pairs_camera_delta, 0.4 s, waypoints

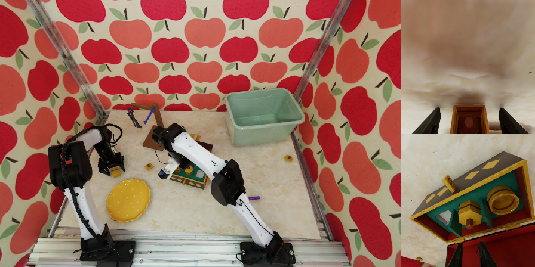R -64 135 853, 19 49 85, -68 -56 48, 21. L -419 190 957, 11 78 61, 94 -28 20, 67. Camera 885, -1 -61 -79

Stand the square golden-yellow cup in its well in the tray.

R: position x=+0 y=+0 z=+0 rotation rx=+0.0 ry=+0.0 rz=+0.0 grip=-1 | L: position x=-3 y=-24 z=-9 rotation rx=+23.0 ry=-6.9 rz=+4.6 grip=+1
